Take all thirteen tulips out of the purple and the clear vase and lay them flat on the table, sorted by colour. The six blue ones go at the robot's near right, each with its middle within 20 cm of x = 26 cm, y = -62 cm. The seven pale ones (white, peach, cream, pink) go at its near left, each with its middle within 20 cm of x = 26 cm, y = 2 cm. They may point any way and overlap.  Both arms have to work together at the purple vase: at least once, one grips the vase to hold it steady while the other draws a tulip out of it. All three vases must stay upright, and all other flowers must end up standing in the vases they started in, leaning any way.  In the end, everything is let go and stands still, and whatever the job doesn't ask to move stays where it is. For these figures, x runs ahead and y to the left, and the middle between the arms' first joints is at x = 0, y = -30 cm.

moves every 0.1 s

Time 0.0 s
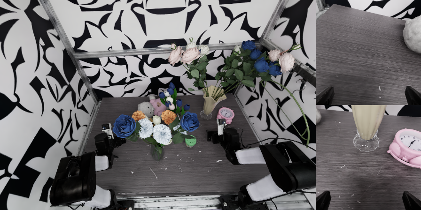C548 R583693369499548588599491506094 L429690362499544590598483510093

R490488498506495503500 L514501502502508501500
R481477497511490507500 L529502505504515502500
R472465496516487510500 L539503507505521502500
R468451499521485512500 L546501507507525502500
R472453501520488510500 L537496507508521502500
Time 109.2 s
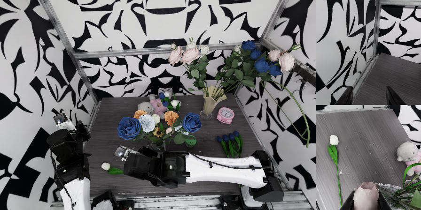C548 R472646309451565558543460581023 L403628337456521587589499545041

R466520517502500495500
R465521516502499496500
R465523516501499497500
R466526514500498498500
R464527512499497500500
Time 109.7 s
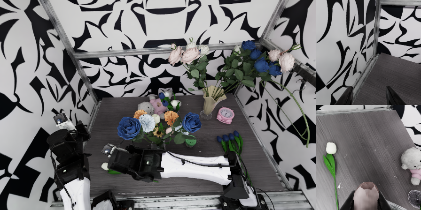C548 R458654316453566559542458580023 L403628337456521587589499545041

R463528512498496502500
R463529511497495504500
R462531511496494506500
R462532510495494508500
R462533509493492511500
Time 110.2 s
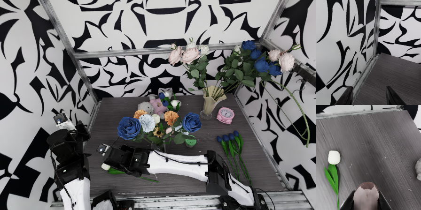C548 R446666321450567554541463584023 L403628337456521587589499545041

R463534507492491513500
R464535506491491514500
R465540504490491513500
R465546503489491512500
R467548501488491511500
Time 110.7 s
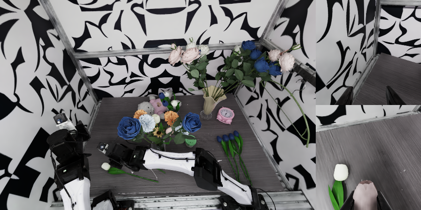C548 R434678325437565542538478590023 L403628337456521587589499545041

R469548501488492509500
R470545501489493509500
R471536501491494509500
R476524500493495508500
R480518499495496507500
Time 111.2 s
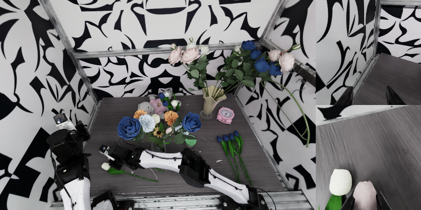C548 R426697326431566530533492594023 L403628337456521587589499545041

R483514499497497506500
R485515500498497505500
R487518500498498503500
R490518501498498502500
R493515501
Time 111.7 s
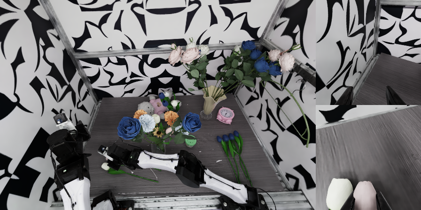C548 R422701327427563527531496595022 L403628337456521587589499545041

R495513500
R495513500
R494515500
R494518500
R495517499
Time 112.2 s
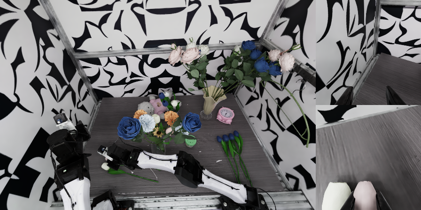C548 R420703327426562526531497595022 L403628337456521587589499545041

R497515499498499500520
R499512499498499500520
R499509499499500500512
R499509499
R499509499
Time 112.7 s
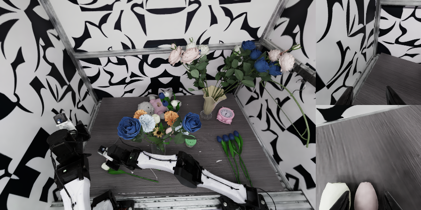C548 R420704327426563526531497595042 L403628337456521587589499545041

R499509498
R499508498
R499504499
hold
R498498499
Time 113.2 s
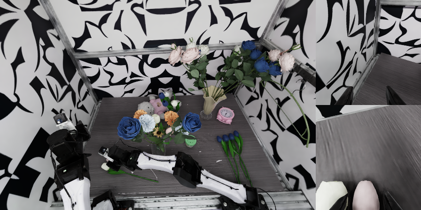C548 R420707327427563526531498595042 L403628337456521587589499545041

R498498499
R499498499
hold
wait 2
R507485497
R513471495
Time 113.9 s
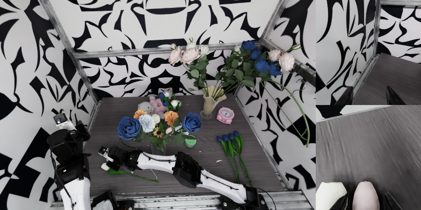C548 R420707327427563526531498595042 L403628337456521587589499545041

R525451490501500501500
R533429487502501503500
R521430492503501506500
R520419492505502511500
R527423489506503511500
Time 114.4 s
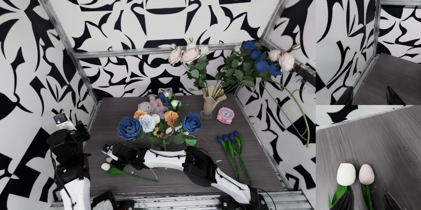C548 R432693323427564526532498595042 L403628337456521587589499545041

R546435482506504507500
R549431479508504509500
R543434482508504511500
R537441486508504511500
R535452491508505511500
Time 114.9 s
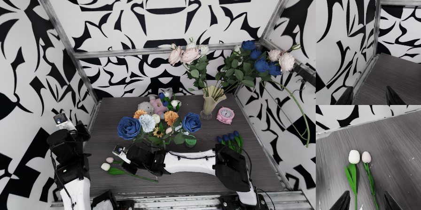C548 R449677316425559531534495594042 L403628337456521587589499545041

R538463493507505509500
R541469493507504509500
R541467494507503510500
R541468496508503512500
R541469498509503512500
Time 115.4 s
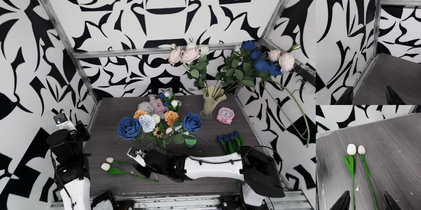C548 R465671313423552536538492592042 L403628337456521587589499545041

R542474501510502512500
R542478503510502512500
R543482505510501513500
R543483509510501514500
R542484510510500514505
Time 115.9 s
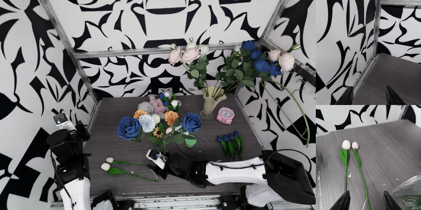C548 R482671313419542541540490591042 L403628337456521587589499545041

R540482509510499515505
R539480509511498516500
R539480510511497516500
R538479512511496516500
R537477513511496517500
